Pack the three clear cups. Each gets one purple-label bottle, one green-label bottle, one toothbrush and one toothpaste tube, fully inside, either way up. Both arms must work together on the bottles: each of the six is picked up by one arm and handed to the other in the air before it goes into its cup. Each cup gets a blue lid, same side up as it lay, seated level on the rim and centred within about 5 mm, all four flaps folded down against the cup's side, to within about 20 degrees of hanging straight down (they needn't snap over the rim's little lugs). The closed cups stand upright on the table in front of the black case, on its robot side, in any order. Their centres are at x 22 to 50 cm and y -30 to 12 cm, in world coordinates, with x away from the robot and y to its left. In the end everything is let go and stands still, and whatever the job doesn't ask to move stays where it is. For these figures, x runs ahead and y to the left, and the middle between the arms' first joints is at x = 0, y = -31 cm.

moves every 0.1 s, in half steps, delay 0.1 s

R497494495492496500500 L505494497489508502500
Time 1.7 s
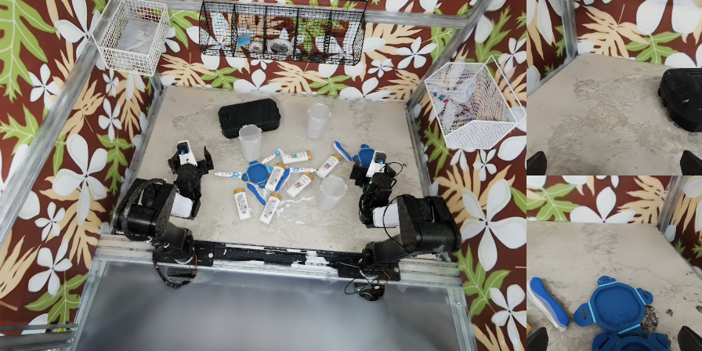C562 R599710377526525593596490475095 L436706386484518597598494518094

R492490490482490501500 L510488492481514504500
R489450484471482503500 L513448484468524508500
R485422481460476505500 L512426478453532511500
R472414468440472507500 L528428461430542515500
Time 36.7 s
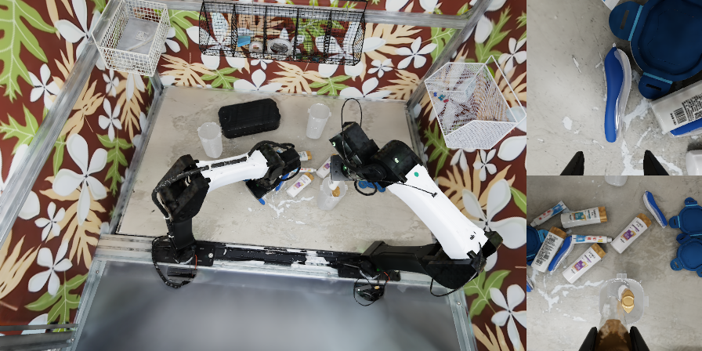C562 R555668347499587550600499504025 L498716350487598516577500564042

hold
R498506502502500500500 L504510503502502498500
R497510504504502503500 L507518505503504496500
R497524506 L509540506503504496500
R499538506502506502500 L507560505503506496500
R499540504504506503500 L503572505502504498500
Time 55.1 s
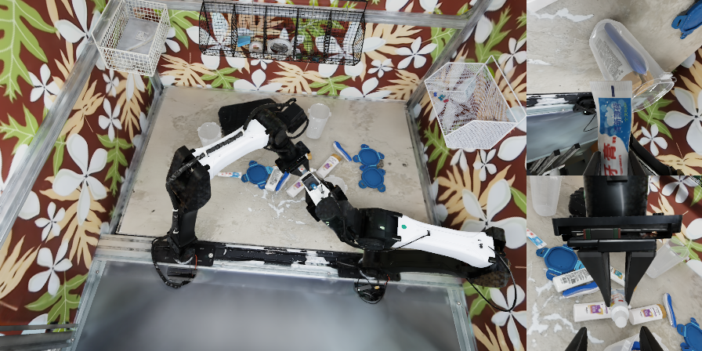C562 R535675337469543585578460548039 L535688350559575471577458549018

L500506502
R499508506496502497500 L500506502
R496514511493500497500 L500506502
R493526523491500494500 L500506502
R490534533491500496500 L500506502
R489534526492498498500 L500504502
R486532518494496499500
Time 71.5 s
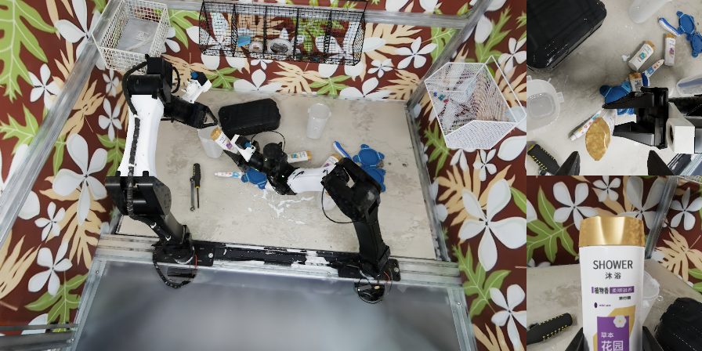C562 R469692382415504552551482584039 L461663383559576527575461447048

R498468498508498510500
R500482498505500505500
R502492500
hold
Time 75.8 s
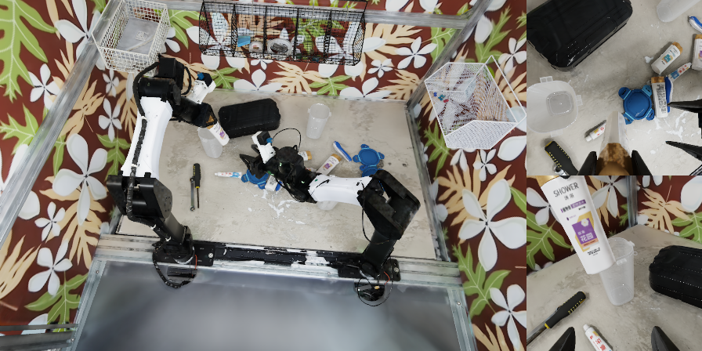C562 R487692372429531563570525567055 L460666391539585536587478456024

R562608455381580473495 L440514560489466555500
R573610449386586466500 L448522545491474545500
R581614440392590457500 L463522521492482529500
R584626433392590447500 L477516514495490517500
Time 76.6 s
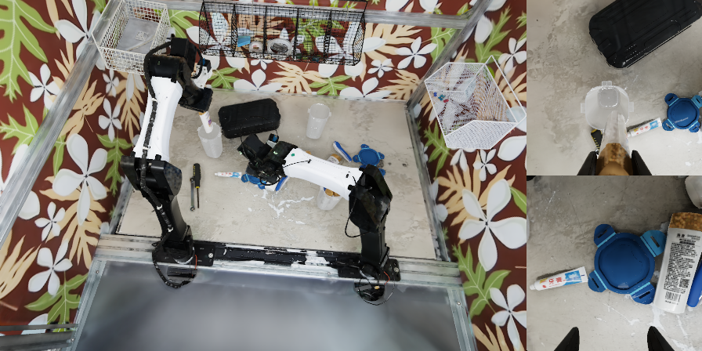C562 R498710363492594533593520468050 L453666399514592537595498468024

R554552453464524465500 L494512511497496506500
R537536464476512475500 L494512509
R524530472483506482500 L497506506
R516530481487502485500
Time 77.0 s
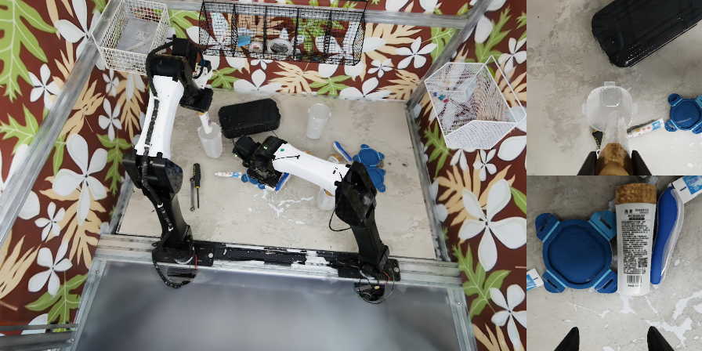C562 R503712360504597524590507457050 L453668400512593536595500469024

R511528484488500488500
R509528485488500489500
R507528487490500490500
R506520491493500493500
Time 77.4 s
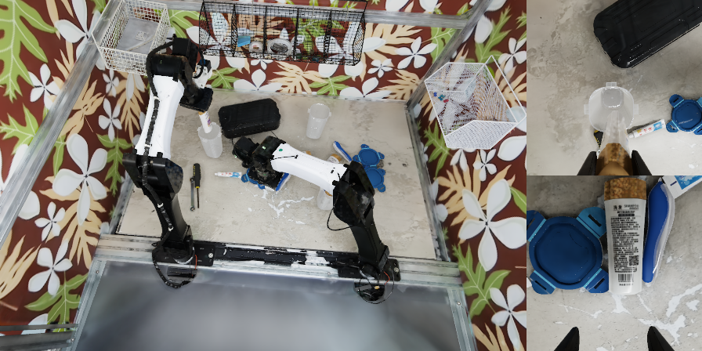C562 R504714359507598521590503456050 L453667400512593536595500469024

R503508496
hold
R498496500
hold
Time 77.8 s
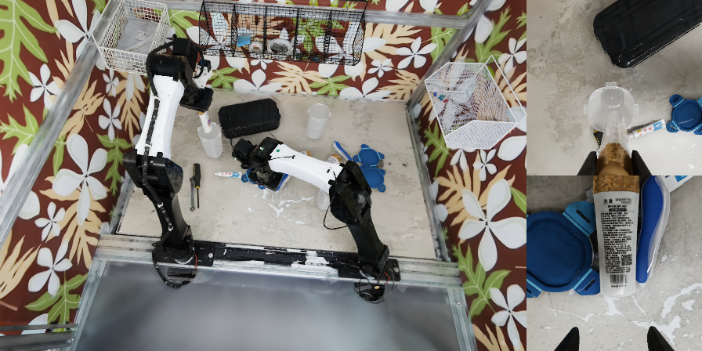C562 R505716358510598519590500456050 L453667400511593536595500469024

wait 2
R494506499502500502500 L503502507506500499500
R492512498503500505500 L506506513511500498500
R489532492 L509522518513498496500
R491552484 L509526516517498495500
R491560482 L508528512522498494500
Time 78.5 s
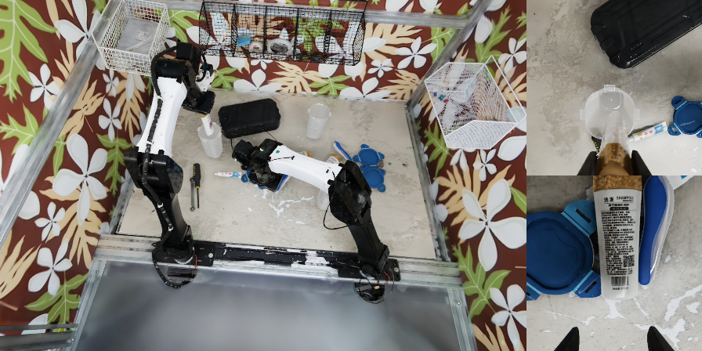C562 R505720357510598518589499455050 L454675401512593534595499470024

R489560486503496505500 L508528512522500494500
R489552494503498505500 L505534515520500494500
R490546498503498505500 L504540519518500491500
R491536502 L505548517516500491500
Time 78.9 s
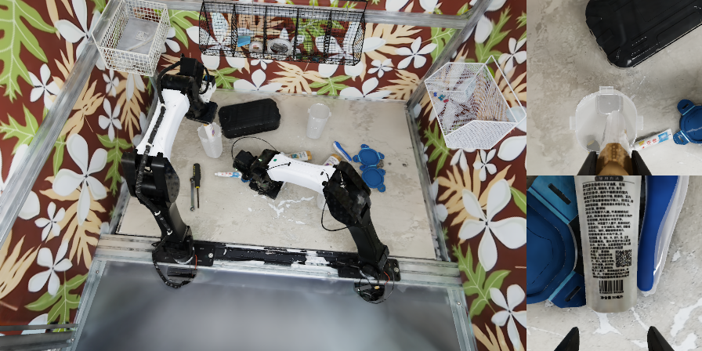C562 R505727355509598519590500456050 L454685401512592536595499470024

R498532502500496500500 L503548515514500489500
R505526507 L503542515514502489500
R510520512 L503538515514500489500
R515518519 L499530514514500491500
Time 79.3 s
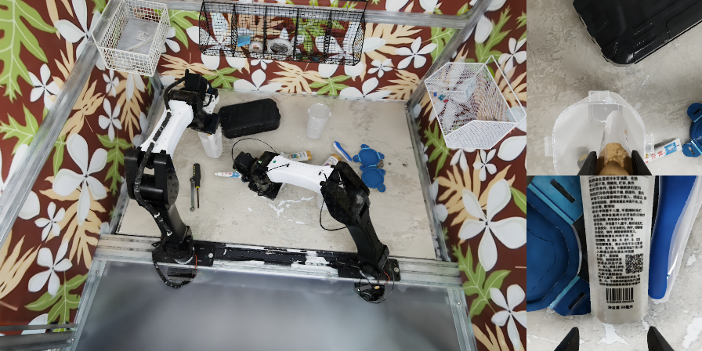C562 R504729356508598519590501457050 L455698401514593535595497469024

R516516521 L498526510514500492500
R519516526 L496510509514500492500
R517514528 L495502507511500494500
R513512525 L495488505511500494500
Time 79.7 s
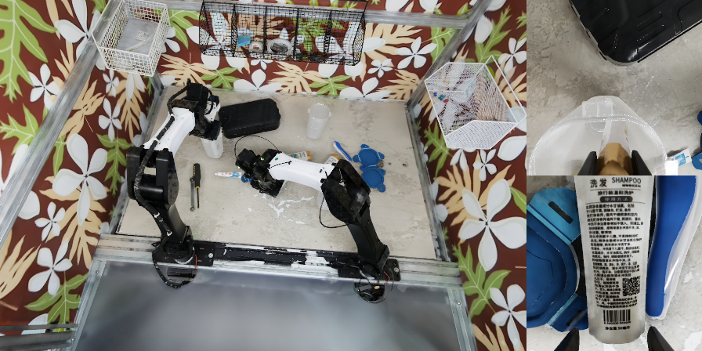C562 R507730359509598519590500456050 L455705401515592536595496469024

R510510524 L495484503509500494500
R504508521 L496484499507500495500
R502508519502498500500 L496484499507500495500
R502510513500498500495 L496484499507500495500
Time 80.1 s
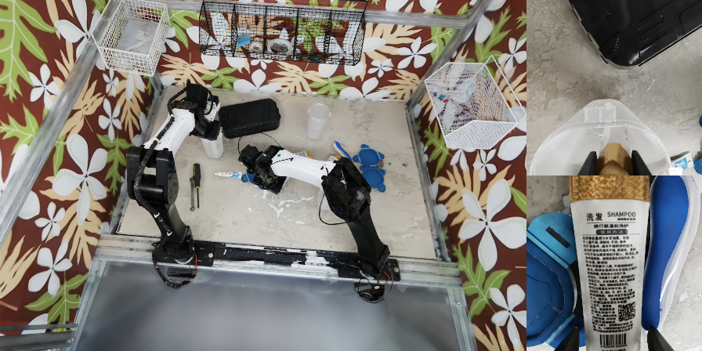C562 R508730362509598519590500456050 L455705401515592537595496469024

R500510508500498500495 L496484499507500495500
R500510508500498500491 L496484499507500495514
R501510506500498500491 L498490500505500497506
R501510506500498500491
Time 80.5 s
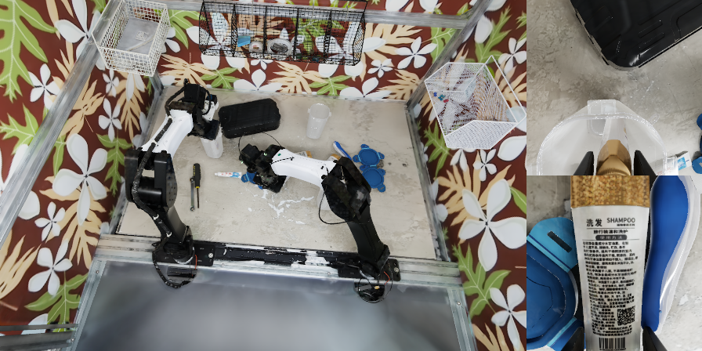C562 R508730362509598519590500456039 L454702402517590540595495470034

R499510506500498500491 L501506496
R499510504500498500495 L500504492494500501500
R499510504500500500495 L498494489494500501500
R500508502500500500495 L500472488494500501500
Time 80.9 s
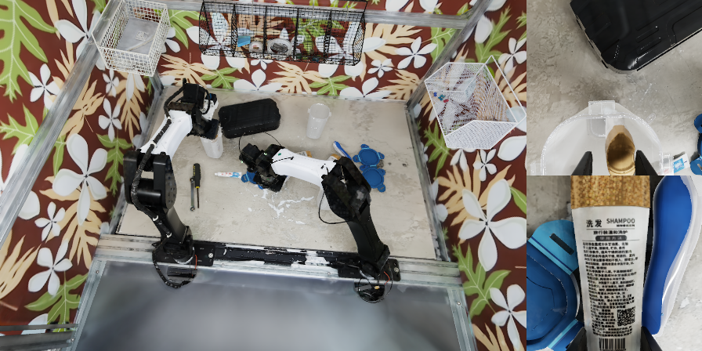C562 R508730362509598519590500457038 L454702401518590540595495470030

R502508500500500500506 L500452488494502501500
R502508500 L508422489495506495500
R502508500 L517410485494512491500
R502508498 L536396474492526476500
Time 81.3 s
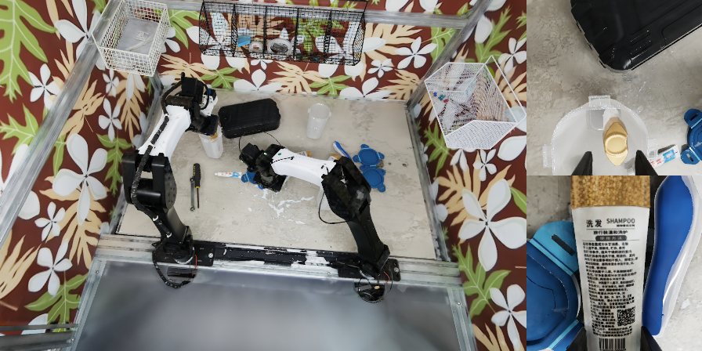C562 R508730363508598519590500457038 L455694401520590540595493468030

R502508498 L550390463491538464500
R502508498 L566390456491548451500
R502508498 L578394454490556445500
R502508498 L568428464488548455500
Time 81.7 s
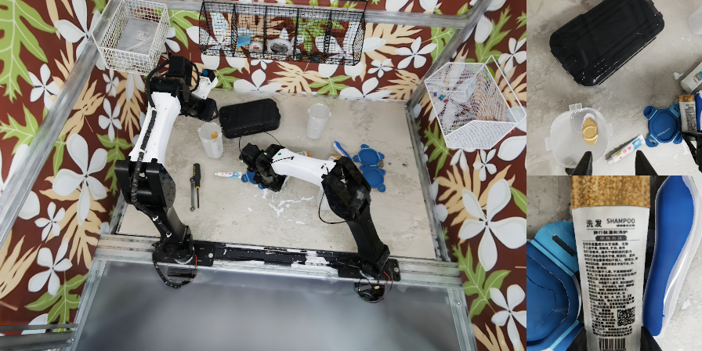C562 R508730363508598519590501457038 L462670399545581538584477450030

R503508496 L554456476488536465500
R502508498 L532488480488522479500
R502508498 L519502485488514488500
R503508496 L510508492491508494500
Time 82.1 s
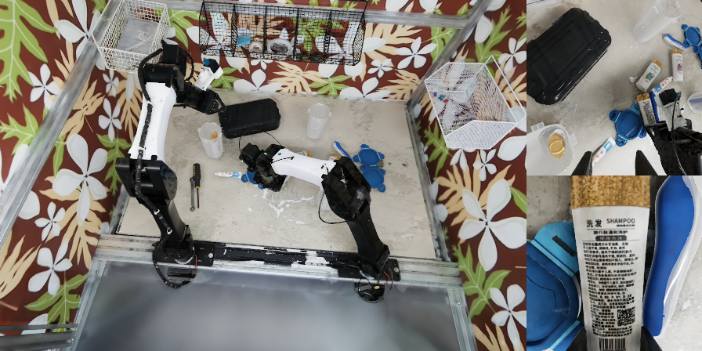C562 R508730363508598519590501457038 L468663396560574530572466440030

R503508496 L507508497493504497500
R503508496 L504508501493504497500
R503508496 L504508501494504497500
R503508496 L504508501494502499500
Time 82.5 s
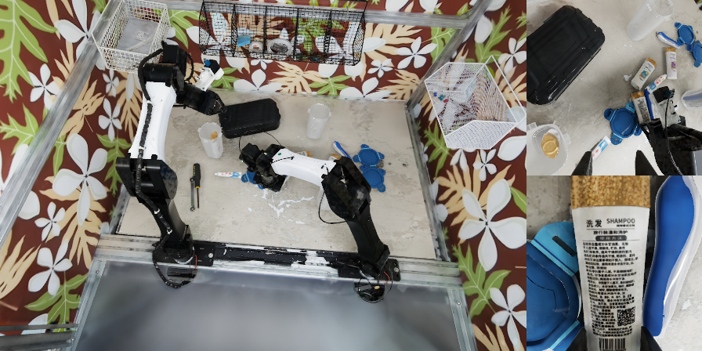C562 R508730363508598519590501457038 L469663396561574528571464440030

R503508496 L502506498
R503508496
R503508496
R503508496
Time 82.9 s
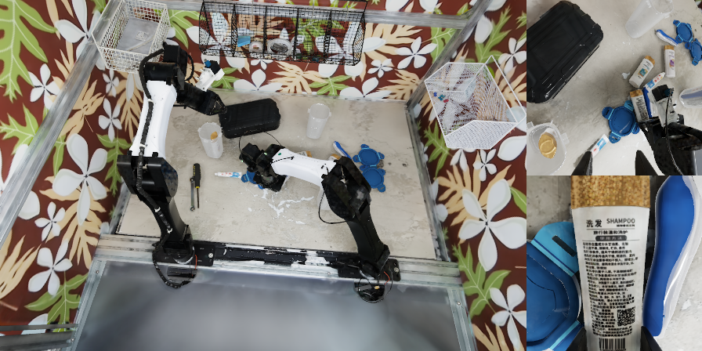C562 R508730363508598519590501457038 L469664396561574526571462440030

R503508496
R503508496
R505500495498500498500 L502502502
R509492494497500495500 L504502503
R507470493 L504502503500500500514
R507446495498498498500 L502500502500500500514
R490420510509488506500 L500500502502500500512
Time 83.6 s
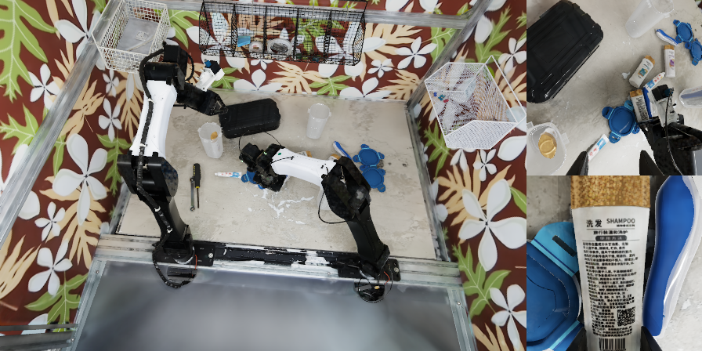C562 R508730363509598519590500457038 L469664396561574526571462440040

R475396524522478514500 L500500502502500500505
R452378540542458526500 L500500500
R434358555561442540500
R420342568582424549500
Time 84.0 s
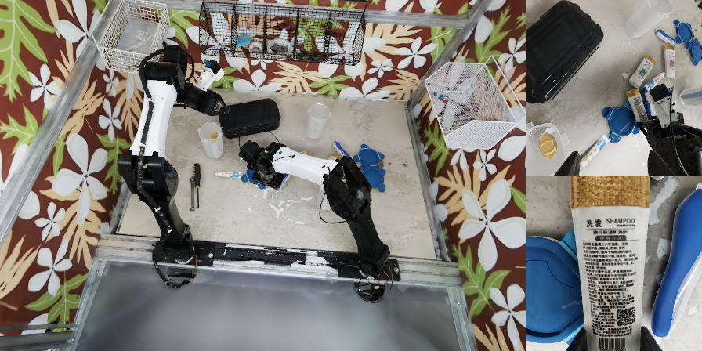C562 R505726366499596526596508472038 L469664396561574526571462440048

R407338580596414551500
R391336589609406548500
R384334592618404545500
R385324590627406539500
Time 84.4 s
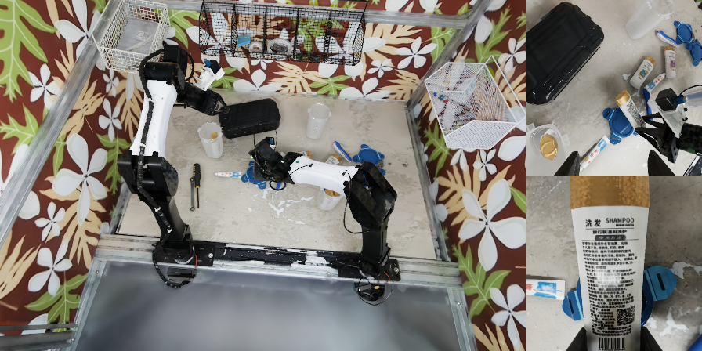C562 R496719374467580550594526521038 L469665397562574526571463440048

R384308585636408536500
R389298576638416533500 L500496498
R397304568637426527500 L500496498
R424348544608446519500 L500496498
